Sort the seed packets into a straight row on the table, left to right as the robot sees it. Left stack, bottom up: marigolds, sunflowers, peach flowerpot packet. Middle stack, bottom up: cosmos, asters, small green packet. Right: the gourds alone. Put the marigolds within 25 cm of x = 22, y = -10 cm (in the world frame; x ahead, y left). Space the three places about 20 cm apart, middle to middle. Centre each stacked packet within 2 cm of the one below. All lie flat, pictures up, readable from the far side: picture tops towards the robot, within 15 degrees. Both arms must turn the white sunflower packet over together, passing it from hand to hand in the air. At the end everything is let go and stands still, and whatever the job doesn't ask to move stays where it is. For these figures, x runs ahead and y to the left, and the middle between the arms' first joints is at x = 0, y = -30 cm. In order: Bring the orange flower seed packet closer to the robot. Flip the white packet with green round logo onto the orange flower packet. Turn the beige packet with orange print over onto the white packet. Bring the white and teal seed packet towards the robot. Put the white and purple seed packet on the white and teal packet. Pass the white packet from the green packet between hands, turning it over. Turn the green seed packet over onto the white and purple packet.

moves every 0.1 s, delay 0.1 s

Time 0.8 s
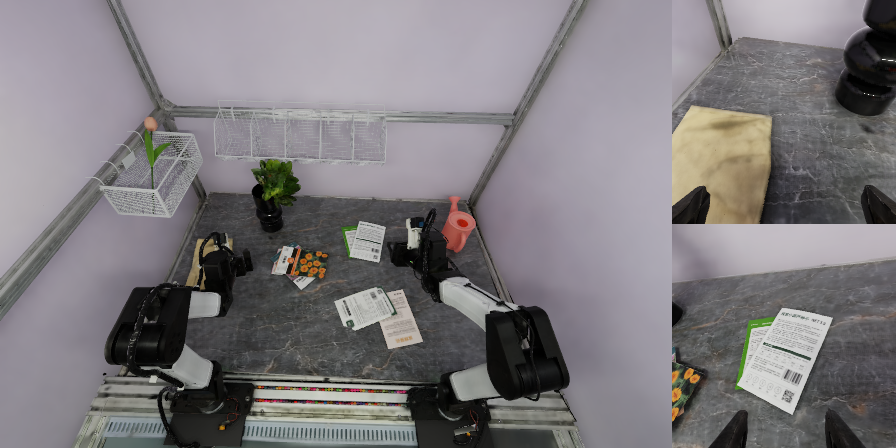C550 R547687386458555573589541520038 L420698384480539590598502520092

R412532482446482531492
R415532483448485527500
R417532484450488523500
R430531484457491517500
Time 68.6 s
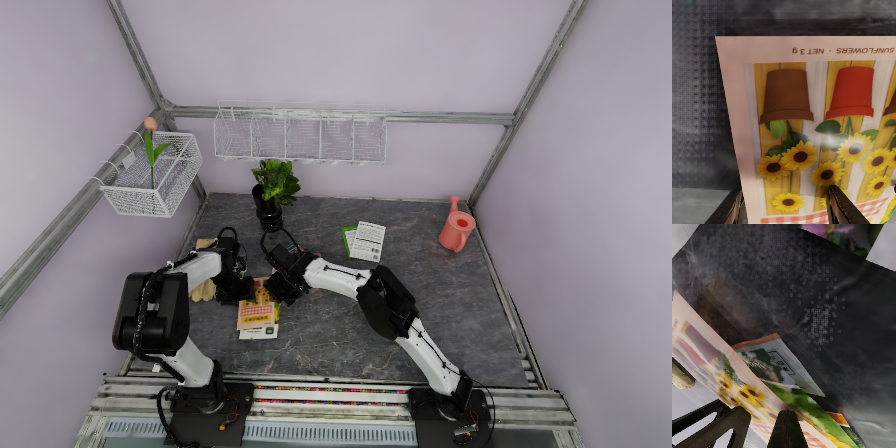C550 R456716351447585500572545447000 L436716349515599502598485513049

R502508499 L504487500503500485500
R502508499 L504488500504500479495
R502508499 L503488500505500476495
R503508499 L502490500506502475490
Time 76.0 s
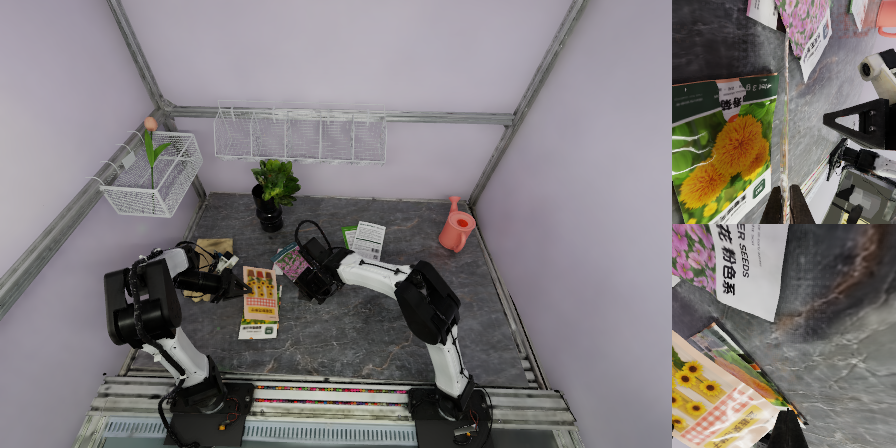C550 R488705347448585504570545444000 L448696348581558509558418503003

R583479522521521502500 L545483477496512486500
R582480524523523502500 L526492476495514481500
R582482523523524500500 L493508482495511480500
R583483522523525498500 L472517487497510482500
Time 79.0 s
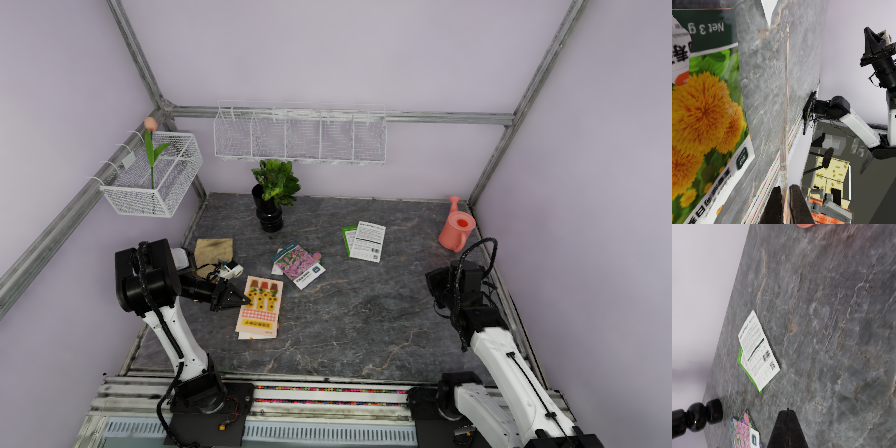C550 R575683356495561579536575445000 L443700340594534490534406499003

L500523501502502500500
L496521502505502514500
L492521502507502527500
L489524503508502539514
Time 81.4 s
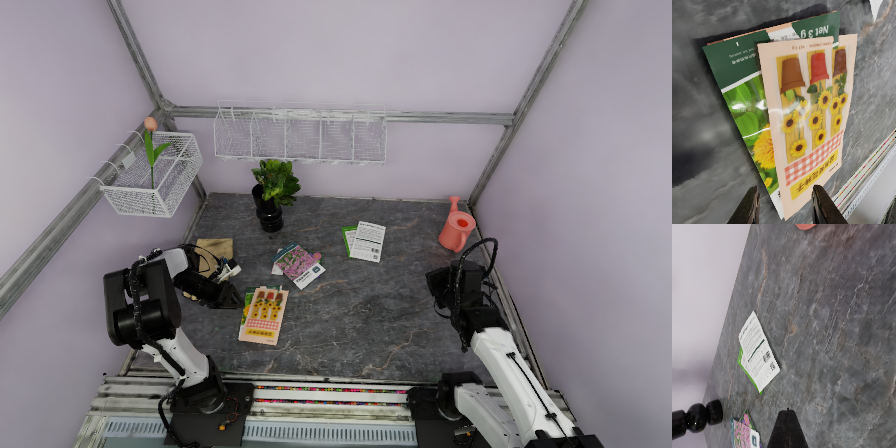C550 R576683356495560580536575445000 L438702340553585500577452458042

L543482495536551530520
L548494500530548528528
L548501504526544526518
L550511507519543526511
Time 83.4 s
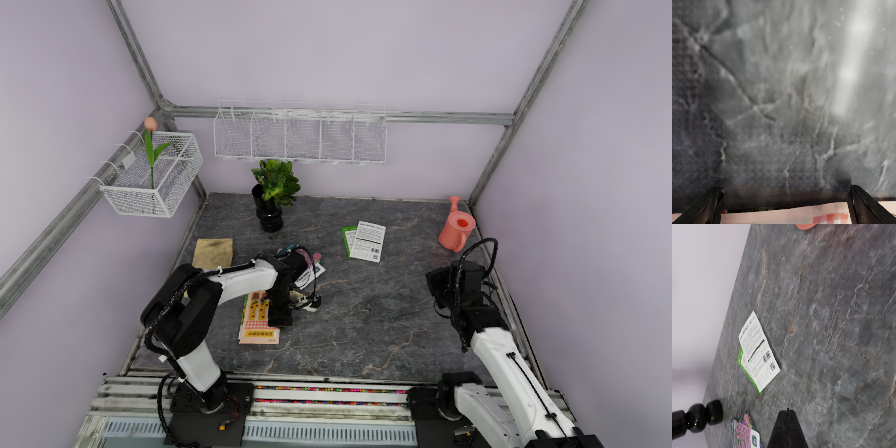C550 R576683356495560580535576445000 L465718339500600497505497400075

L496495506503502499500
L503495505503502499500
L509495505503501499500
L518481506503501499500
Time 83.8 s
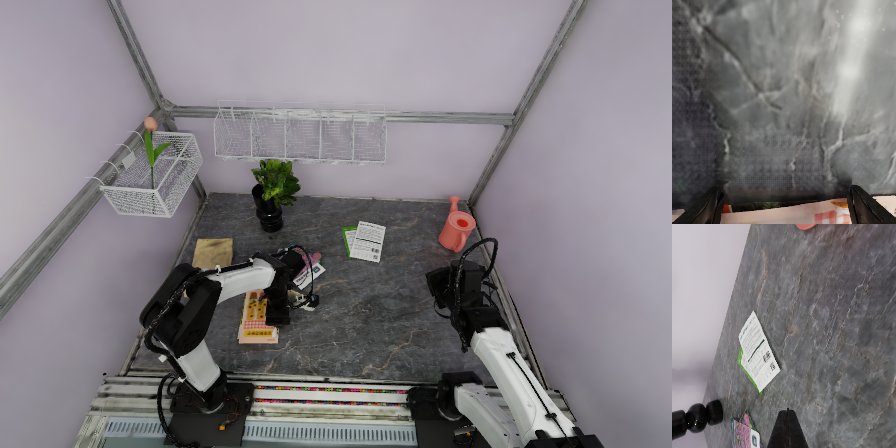C550 R576683356495560580535576445000 L465718340500600497504497400075

L526467507503500499500
L530457507503499499500
L527455503
L513470497499497502500
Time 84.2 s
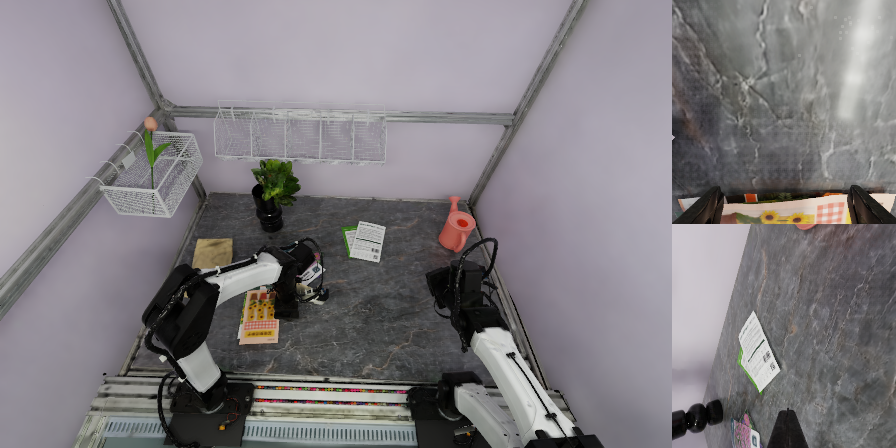C550 R576683356495560580535576445000 L475706343503600501501501400075

L504484495498497502500
L497496494498498503500
L497498497
L499498500
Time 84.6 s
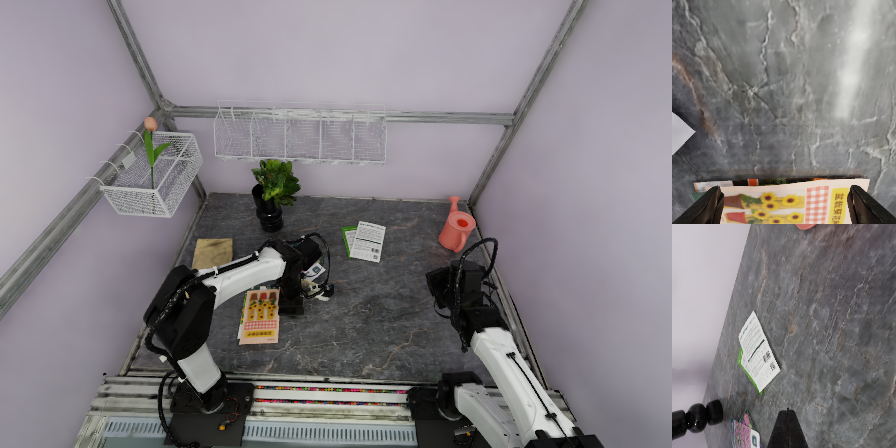C550 R576683356495560580535576445000 L475704341501600499503499400075

L500497501
L501498501
L502498501
L503498502
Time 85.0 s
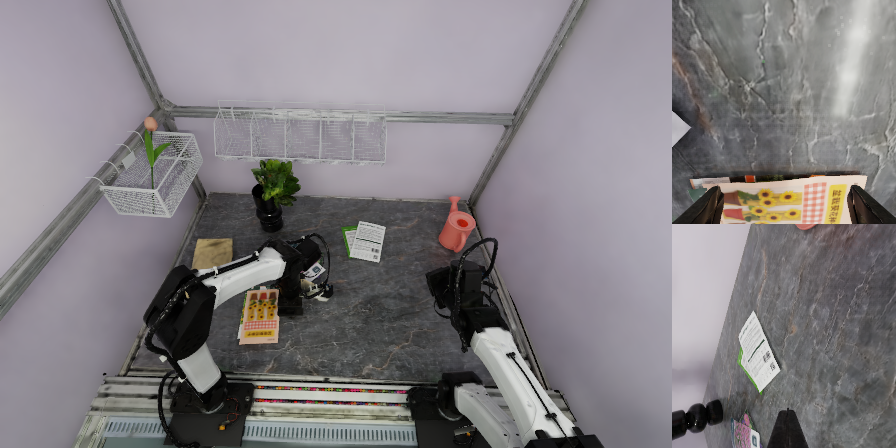C550 R576683356495560580535576445000 L475704341500600499503499400075

L502498502
L501498502
hold
hold
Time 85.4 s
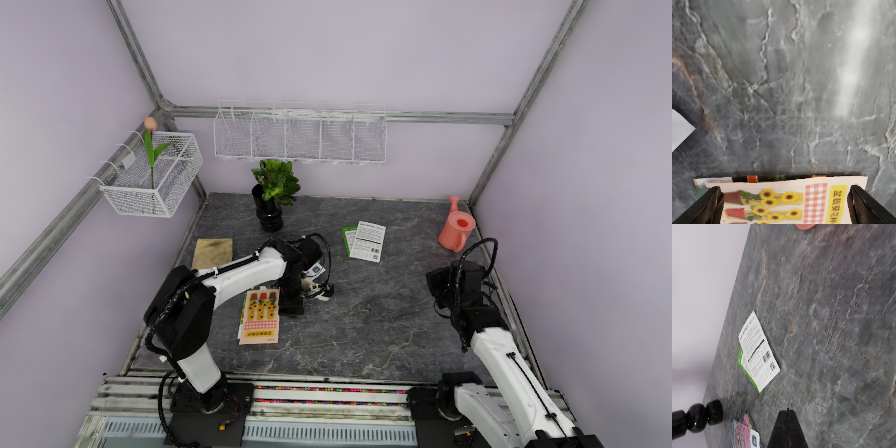C550 R576683356495560579535575445000 L475703341500600500503500400075

hold
L492503491500487500500
L484505481500475499500
L473509468500455499500
L468507462501440499500
L469506462503429498500
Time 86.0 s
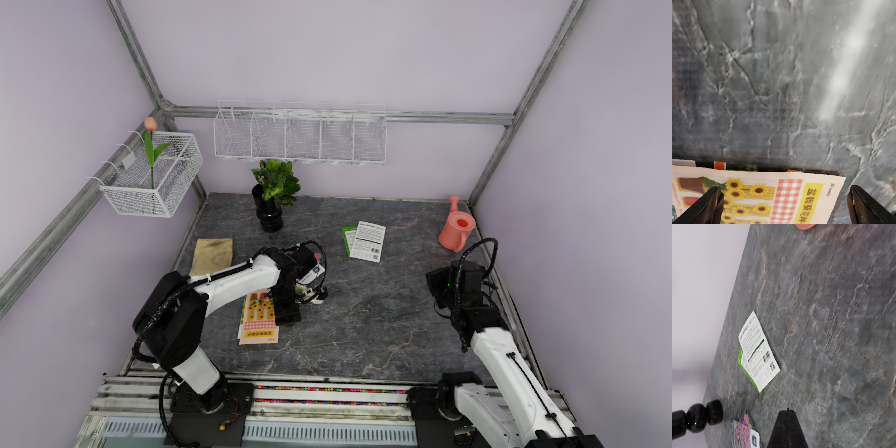C550 R576683356495560579535575445000 L467706331498600498542499409075

L469508464503422498500
L467510464502420498500
L467510463502418498500
L470509466501428498500
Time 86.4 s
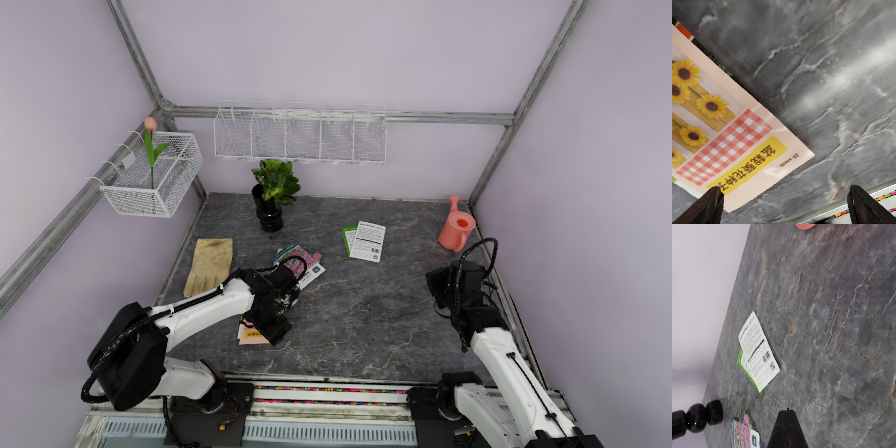C550 R576683356495560579535575445000 L456708319499600501592501461075

L474508469501439499500
L483515480499459499500
L490523487498475500500
L495526494498486500500
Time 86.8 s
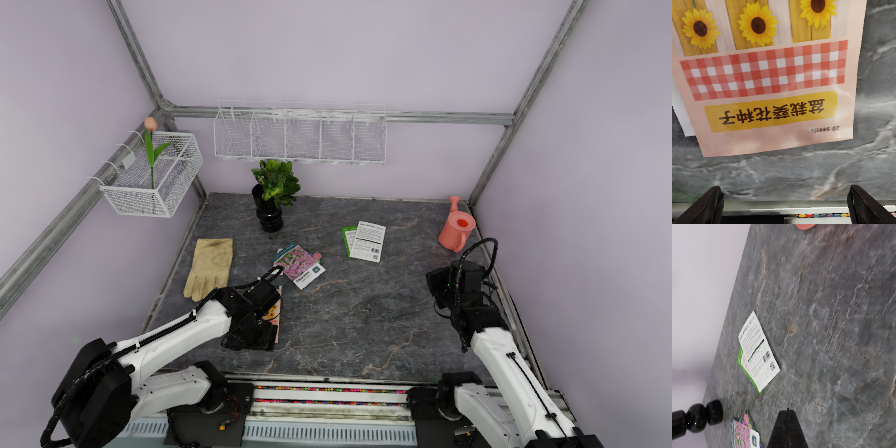C550 R576683356495560579535575445000 L451711313499600501600501498075

L499525499500492499500
L500516504501495498500
L500510506502497498500
L500505510
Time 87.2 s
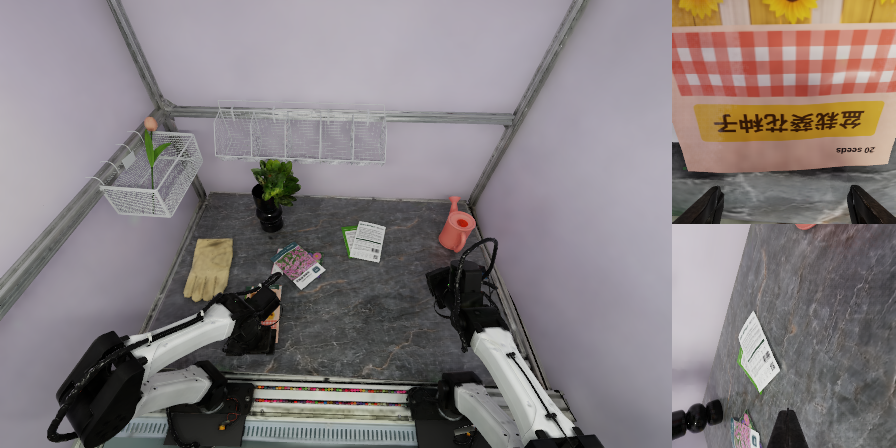C550 R576683356495560579535575445000 L451716313499600500600501504075

L499505511
L498504512
L499502515
L500499516
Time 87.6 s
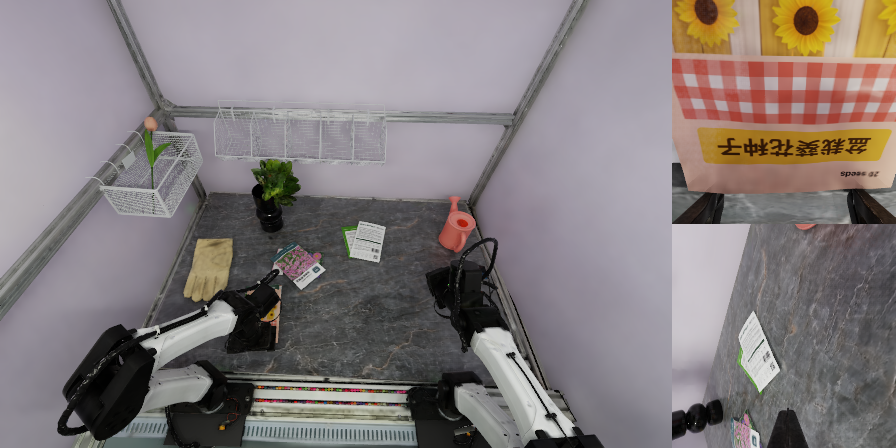C550 R576683356495560579535575445000 L450718315499600499600501506075

L501499515
L501500510
L501500506
L501499500
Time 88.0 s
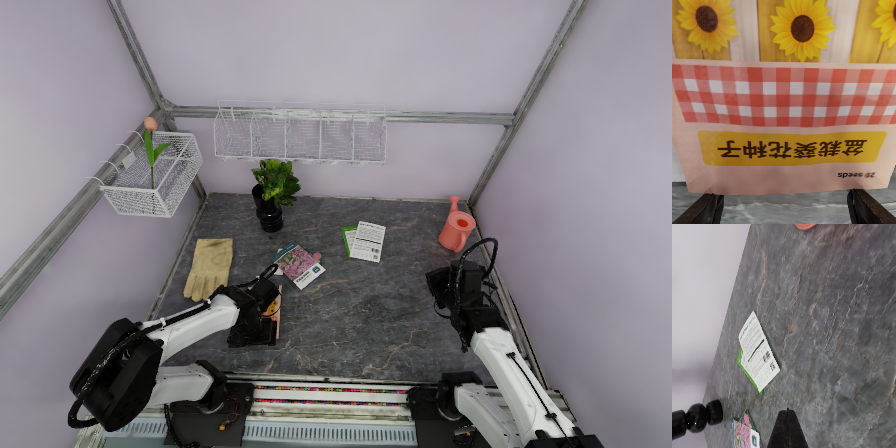C550 R576683356495560579535575445000 L451718318499600499600501506075

L501498495
L501485493
L500473491
L499461492
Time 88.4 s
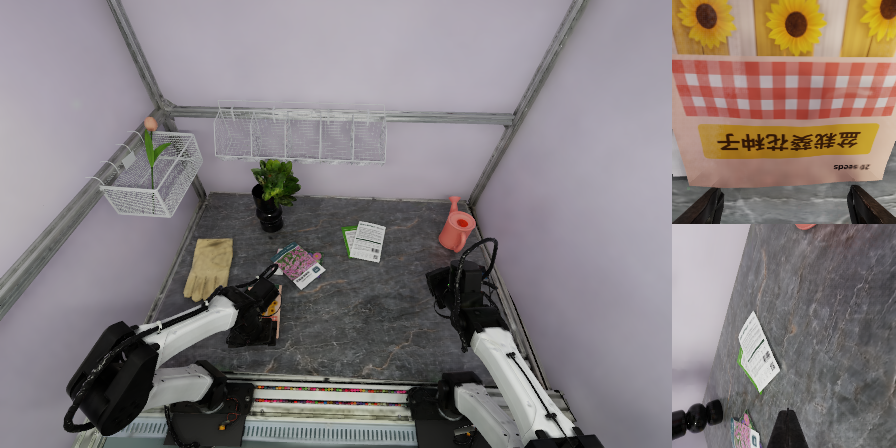C550 R576683356495560579535575445000 L451712318501600502600499505075

L499456493
L496470491497500501500
L495486489496500502500
L494498488495500502500
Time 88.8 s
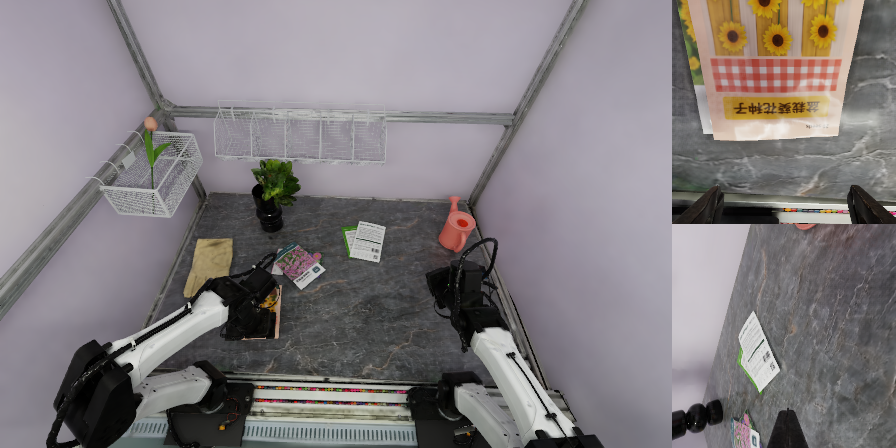C550 R576683356495560579535575445000 L452703318501600503600499505075

L496500492497500501500
L498500495
L499500497
L500500498
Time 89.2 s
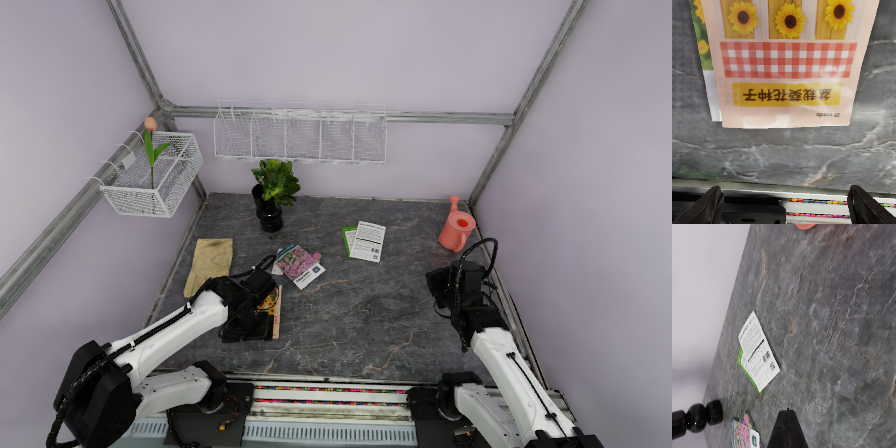C550 R576683356495560579535575445000 L451703316499600500600501505075

hold
hold
hold
hold
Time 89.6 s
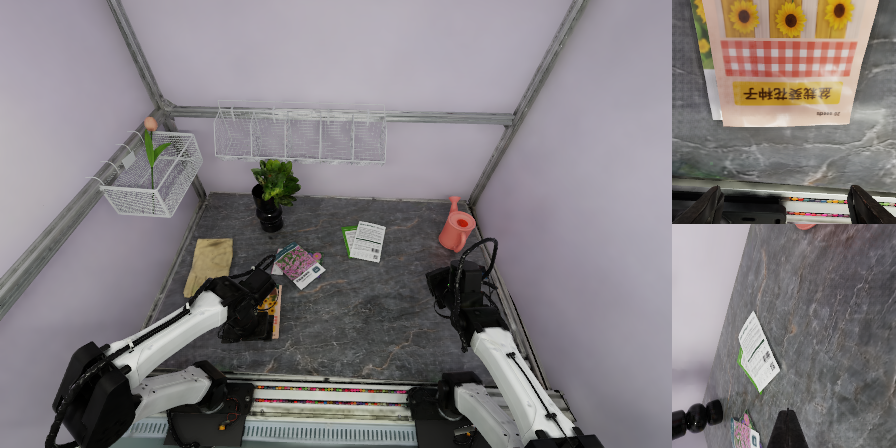C550 R576683356495560579535575445000 L451703316500600501600500505075

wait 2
L505495512501504505500
L511488524503508511500
L524482547506516520483
L531480564511521527483
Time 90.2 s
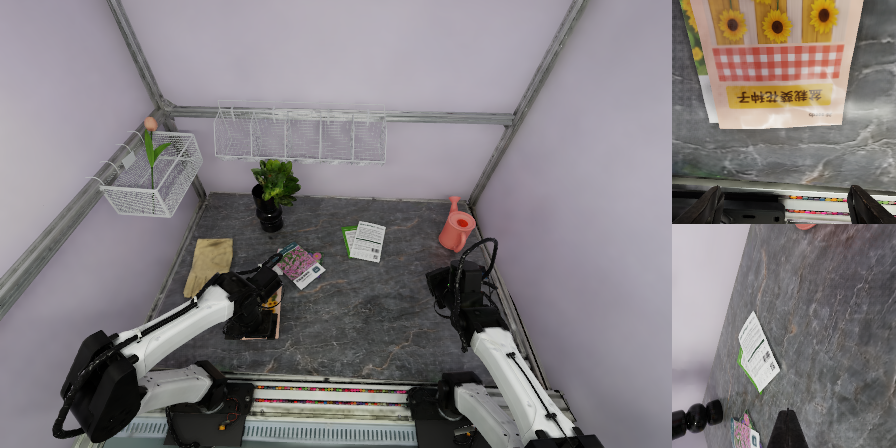C550 R576683356495560579535575445000 L457700324490599502599510494064

L534485572513525532474
L533491573515527535483
L533497571515529538478
L534501570515531539486
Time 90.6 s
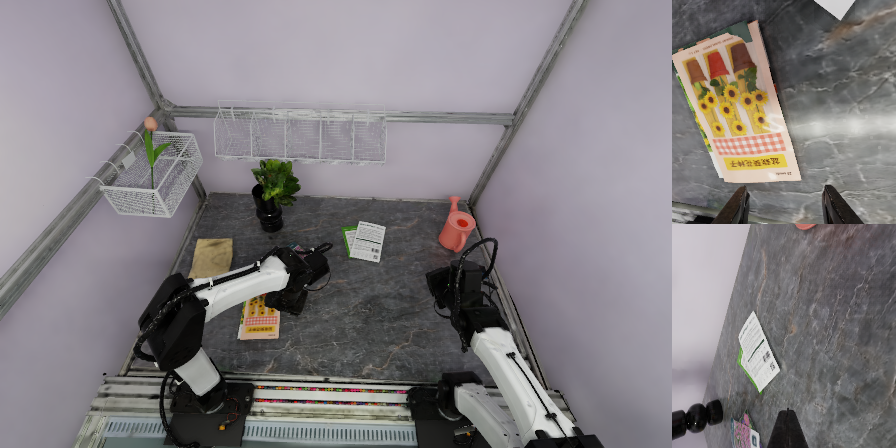C550 R576683356495560579535575445000 L472699342468593518590536474037

L536507568515531539492
L537511566515531539500
L531513557514527534500
L524512548512523529500
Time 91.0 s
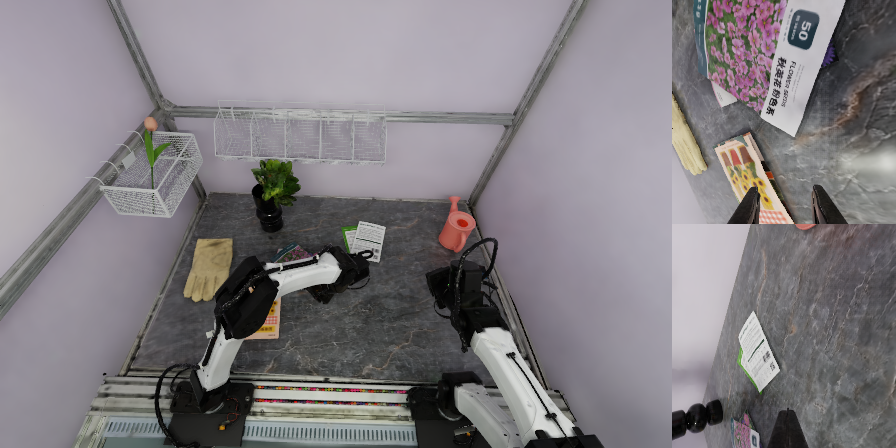C550 R576683356495560579535575445000 L488706362448573544559568457030

L511504532509515521500
L505497522507509513500
L501494513505506508500
L501495509504504506500
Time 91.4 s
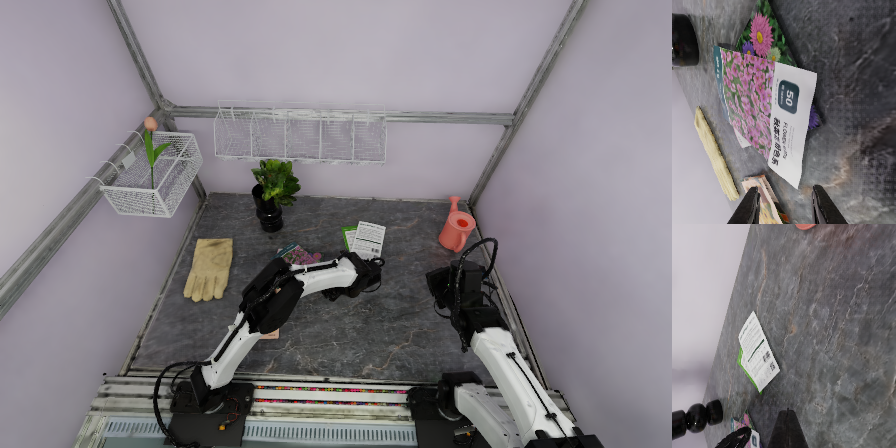C550 R576683356495560579535575445000 L489707367445566551548575455030

L501497507503503505500
L501498507503502504500
L501500505502502503500
L500502502501501503500
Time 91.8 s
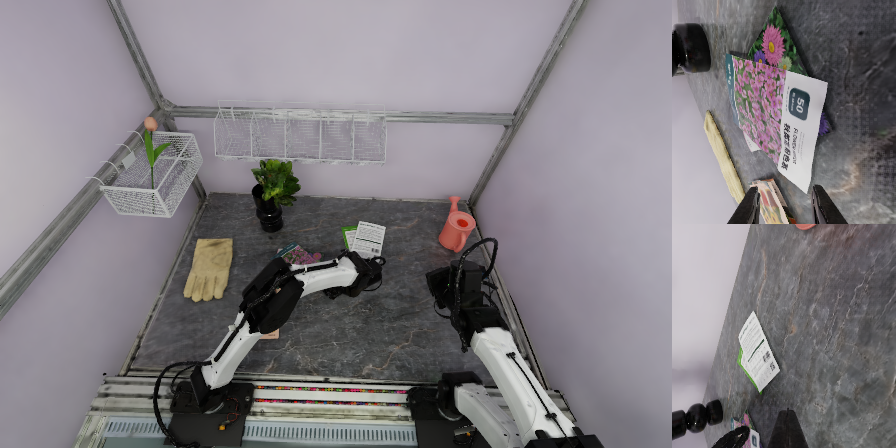C550 R576683356495560579535575445000 L490706368444563554546577456030

L500502501
L500502500
hold
hold
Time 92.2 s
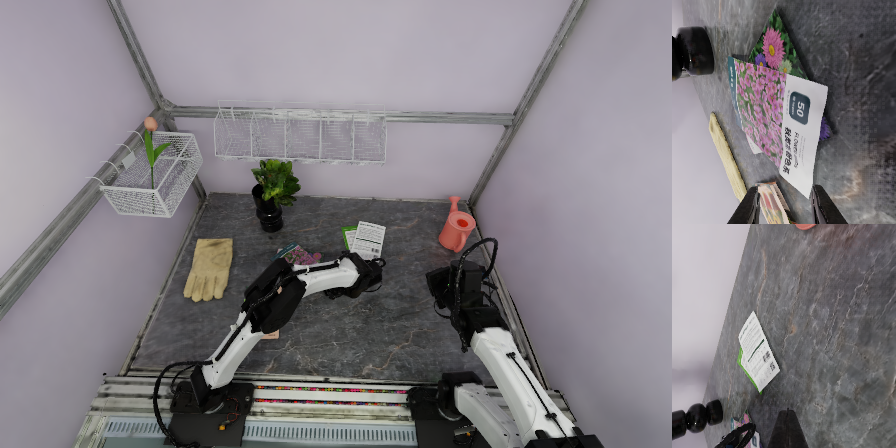C550 R576683356495560579535575445000 L490707369443562555544579456030

hold
L500511502
L500523504500501499500
L499528505
L497530505
L497522505
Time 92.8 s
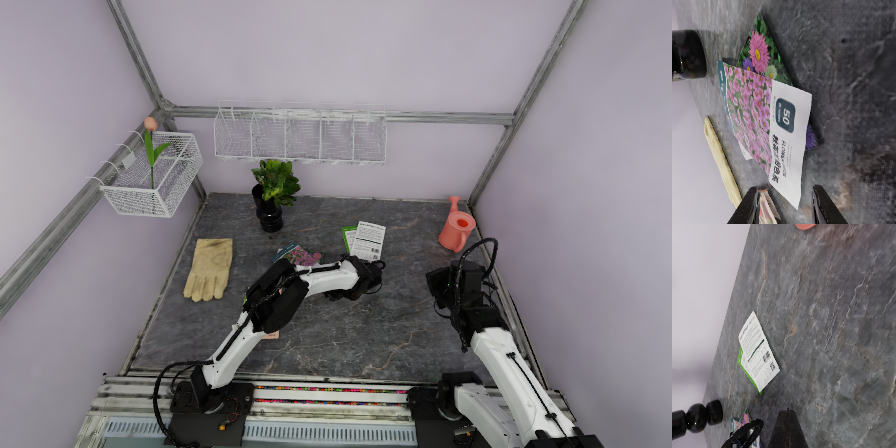C550 R576683356495560579535575445000 L490712369444562555543578455030

L497514504
L496508503
L495505502
L492505504
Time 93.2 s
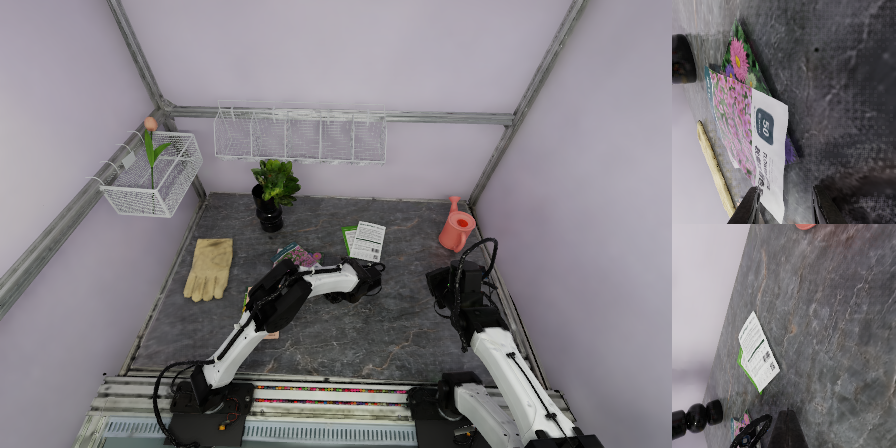C550 R576683356495560579535575445000 L491715369446562556544578456030

L489504506
L484504510
L481503514
L483504513499499500495
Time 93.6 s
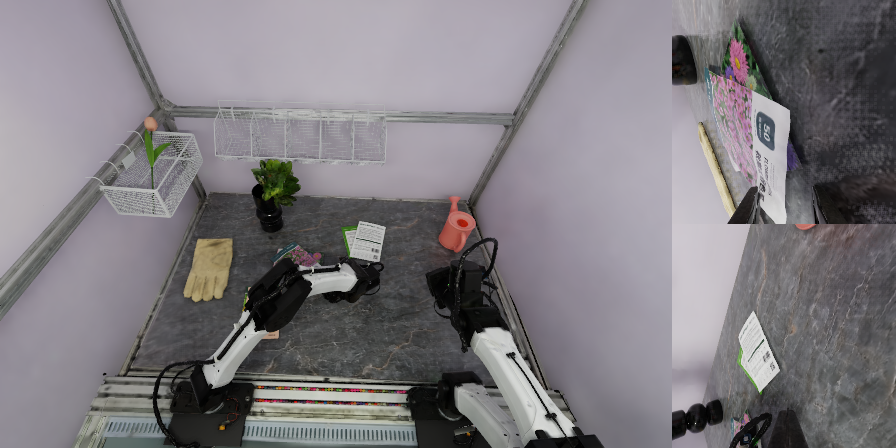C550 R576683356495560579535575445000 L489715371444560557541580456030

L486505510499498498495
L493507504498499497490
L498510499498499496490
L500510497498499496490
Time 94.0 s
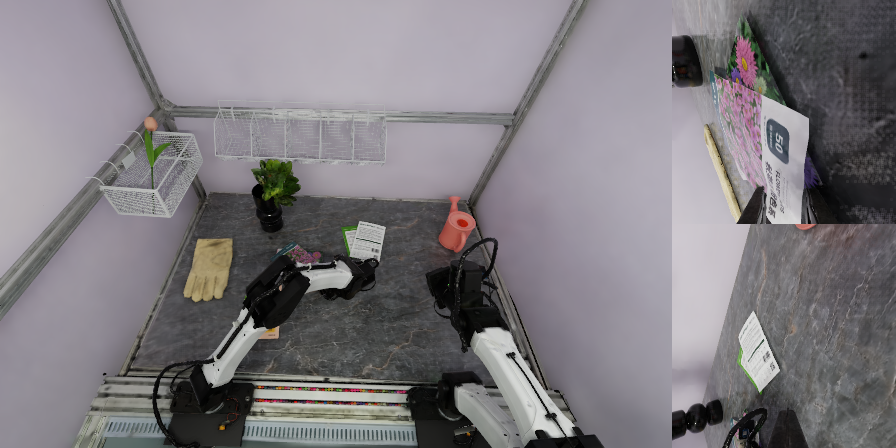C550 R576683356495560579535575445000 L487717374444560557540580456016

L500509496498498496491
L500508497498498497493
L498507497498498497495
L497492498501498501495
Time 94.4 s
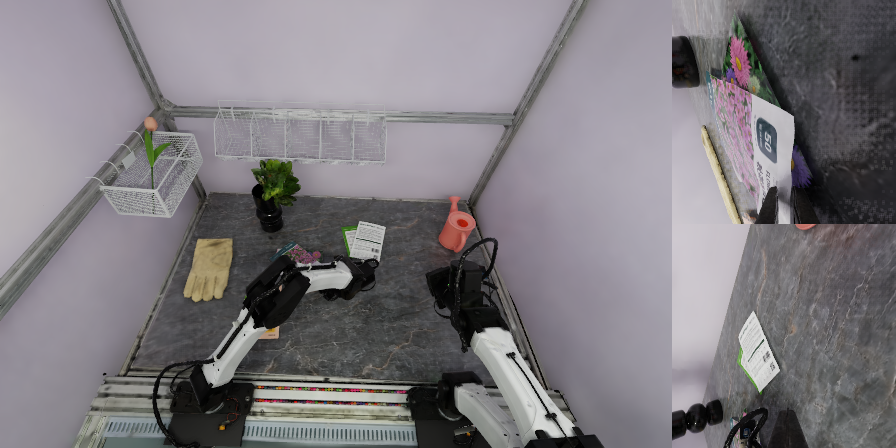C550 R576683356495560579535575445000 L487717374444560557541580456006

L496477499504498504495
L492461503508498507495
L489451506510498509500
L484447510511499511500
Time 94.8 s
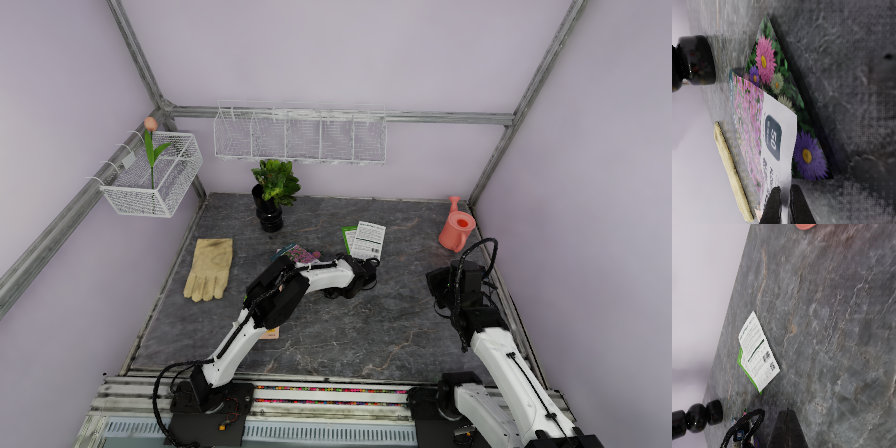C550 R576683356495560579535575445000 L486709375440552560535585461003

L481445513512499511500
L483457510510499507505
L487467507508499503500
L490474505506498500500
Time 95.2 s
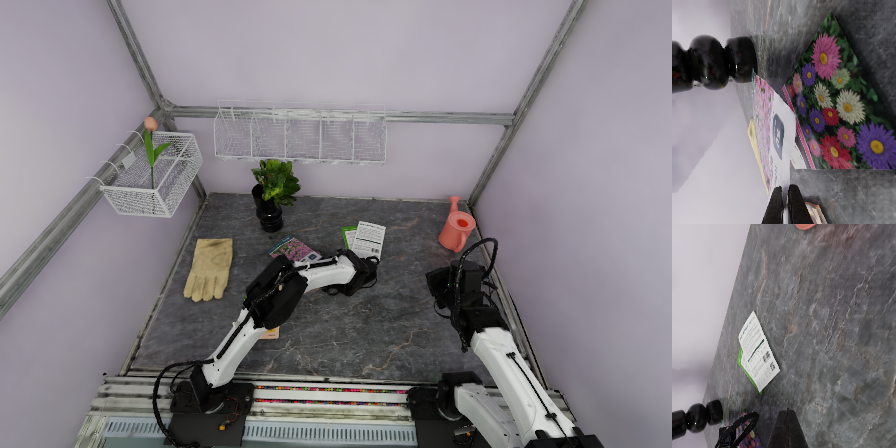C550 R576683356495560579535575445000 L484702377436543564526590466002

L492479504505498498500
L493482503504498497500
L494483503504498497500
L495485503504498497500
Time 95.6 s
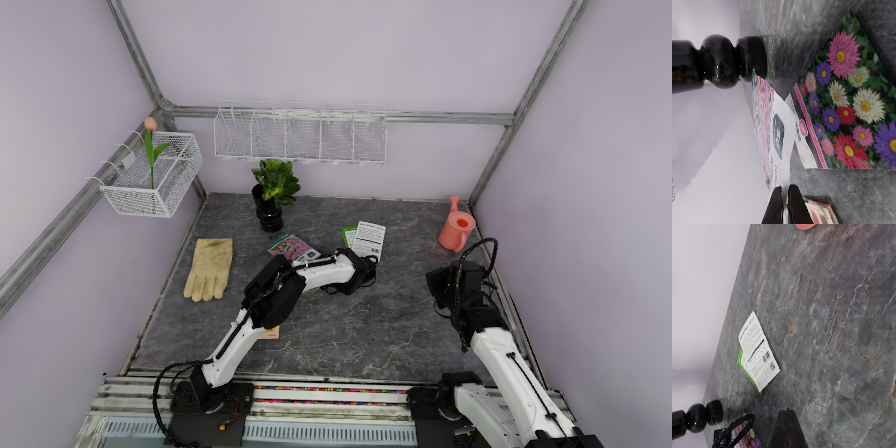C550 R576683356495560579535575445000 L483699378436542565527591468002

L496491501502498498500
L498498500
hold
L501502500
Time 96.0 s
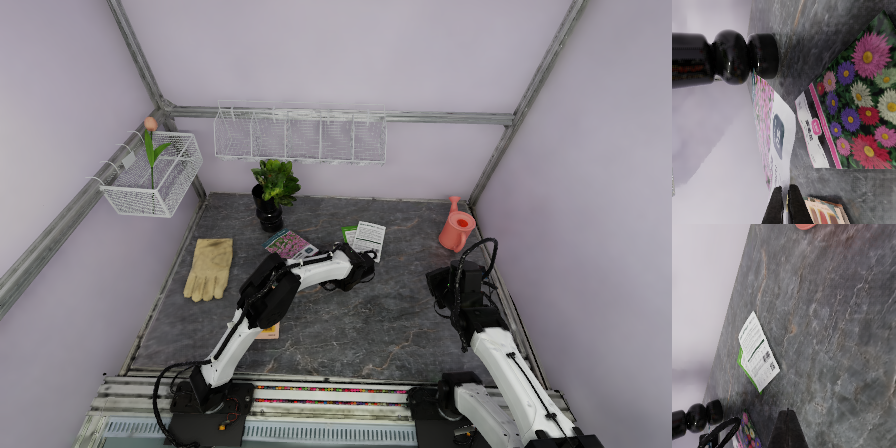C550 R576683356495560579535575445000 L482696378436541564528591470002

L501502500
L501502500
L501502500
L501503500
L501503500
L500503500
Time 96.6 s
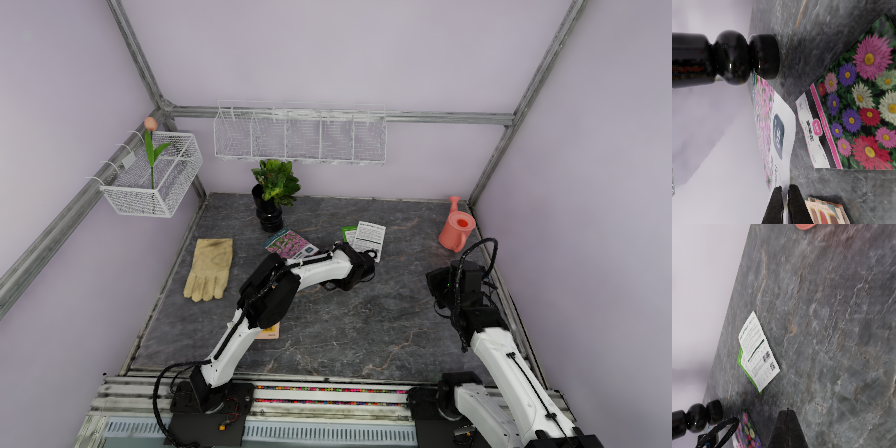C550 R576683356495560579535575445000 L482695378436541565529591471002

L500504499
L500503499
L500503499
L500503499
L500503499
L500503500
L500503500
L500503500
L500502500
L500502500
L505503485499506500500
L511504469498511500500
L519503446497522498500
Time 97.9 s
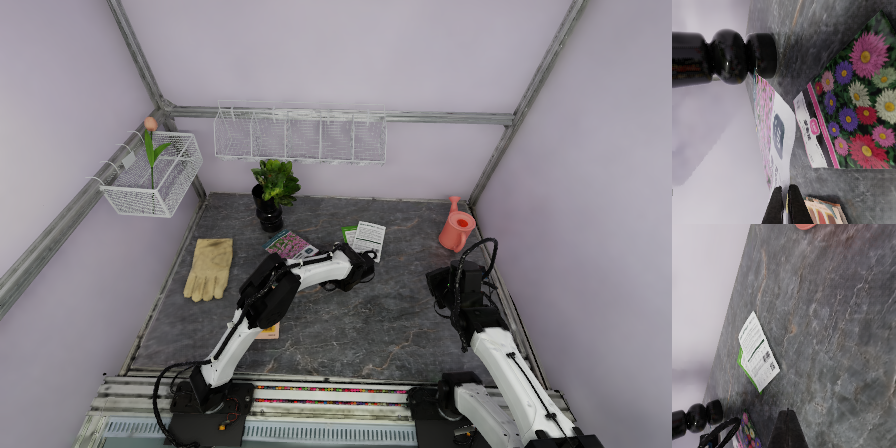C550 R576683356495560579535575445000 L480700372437542565524591465002

L534494432497532494500
L540489425497538490500
L544491427497540488500
L542497428496540490500
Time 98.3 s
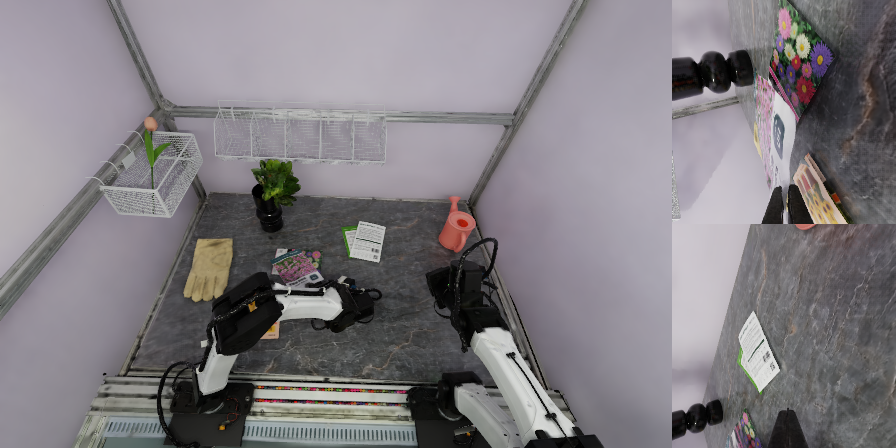C550 R576683356495560579535575445000 L488698347468548581511587453002

L541501427495540492500
L536500437496534494500
L531498447497527494500
L520497469499516495500
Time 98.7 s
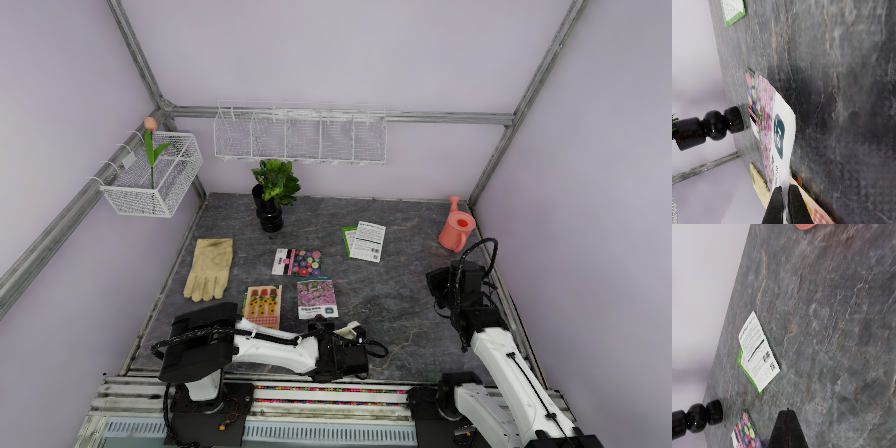C550 R576683356495560579535575445000 L497699327497553585497585447002

L510498485499508496500
L504497495500503497500
L503496497500502497500
L502496498500502497500
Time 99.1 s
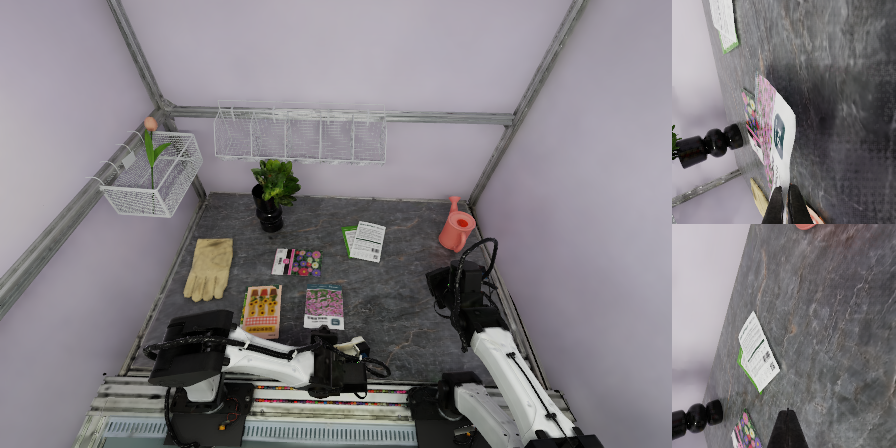C550 R576683356495560579535575445000 L498699324502554584494584447002

L502496498500502497500
L502496499500501497500
L502497499
hold
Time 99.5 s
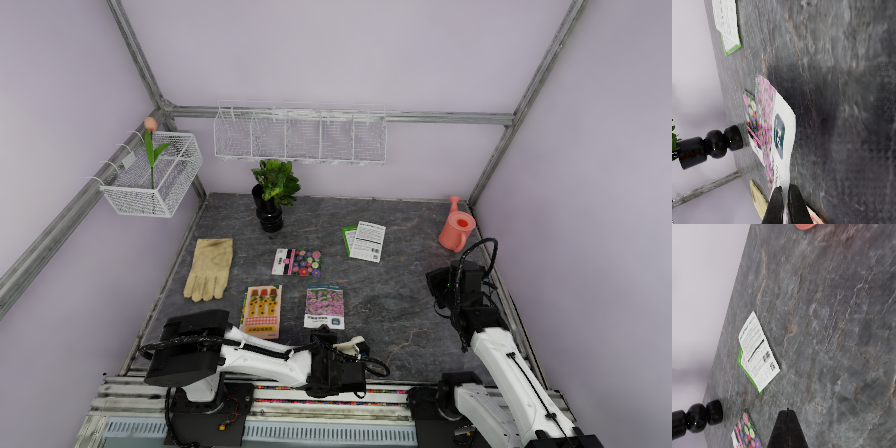C550 R576683356495560579535575445000 L499698324504554584496584447002

hold
hold
hold
L499508497501501500500
L499516495
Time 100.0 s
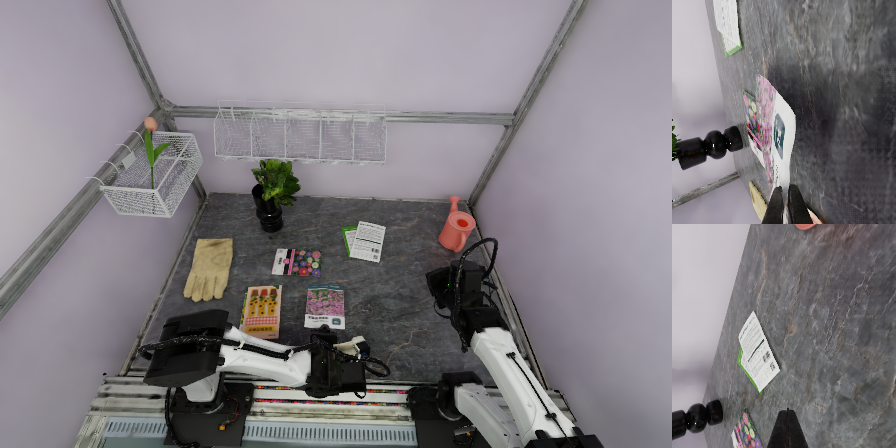C550 R576683356495560579535575445000 L499699323505554584495584447002

L499519496501502500500
L501518498
L502520499498500500500
L502523498494500501500
